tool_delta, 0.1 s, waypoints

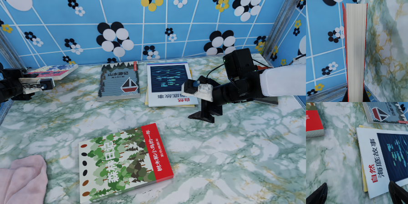R 117 473 400, -65 69 32, 11 -33 94, 93. L -433 430 495, 11 44 89, 1 90 -45, 14. Camera 542, -2 76 65, 100 3 0

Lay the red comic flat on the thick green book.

R502524497489516501501 L533483460510499505486
